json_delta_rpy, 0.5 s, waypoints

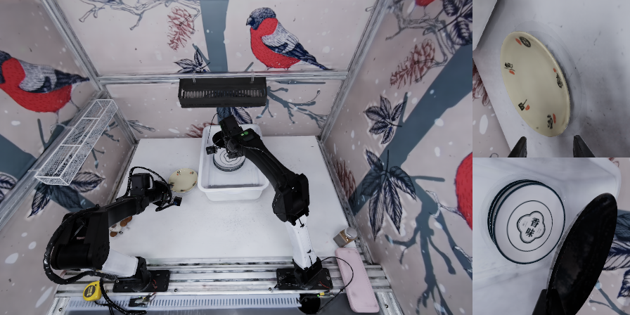R 486 -38 218, 61 15 -78, 76 18 62, 4. L 364 259 65, 64 -31 -70, -63 30 -71, 37. Camera -121 -63 877, 64 1 -77, -1 -100 -2

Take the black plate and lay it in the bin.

{"right": {"position": {"x": 3.1, "y": -4.3, "z": -4.4}, "rotation": {"roll": -0.8, "pitch": 0.1, "yaw": -0.8}, "grip": 0.00}, "left": {"position": {"x": -4.6, "y": 2.0, "z": -7.0}, "rotation": {"roll": 0.0, "pitch": 1.1, "yaw": 0.7}}}
